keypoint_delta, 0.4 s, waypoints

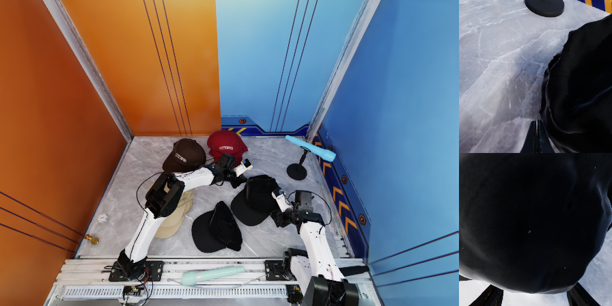R 218 823 351, -26 83 49, 89 1 46, 62. L 82 847 536, 75 63 18, 35 -15 -92, 3. Camera 891, 0 76 65, 100 0 0

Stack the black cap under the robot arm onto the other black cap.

R500470508500488521492483518 L510460488511488480512491490
